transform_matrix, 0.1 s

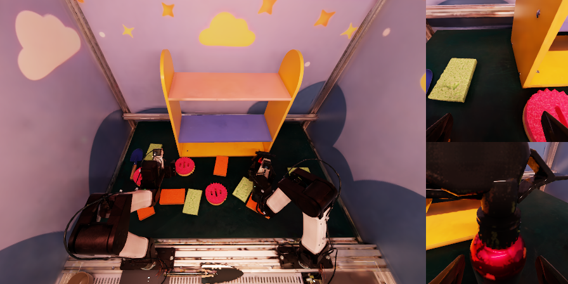R 380 -200 67, 94 -32 -15, -32 -95 0, 80. L 394 301 84, 90 0 -43, -1 -100 -2, 98. Camera -54 62 799, 63 -1 -78, -1 -100 1
right matrix: 0.144 -0.320 0.936 0.380 -0.045 -0.947 -0.317 -0.200 0.989 0.003 -0.151 0.067; gripper: 0.080
left matrix: 0.433 -0.013 0.901 0.394 -0.022 -1.000 -0.004 0.301 0.901 -0.018 -0.433 0.084; gripper: 0.098

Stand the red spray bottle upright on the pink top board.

right matrix: 0.129 -0.315 0.940 0.390 -0.053 -0.949 -0.311 -0.201 0.990 -0.010 -0.139 0.071
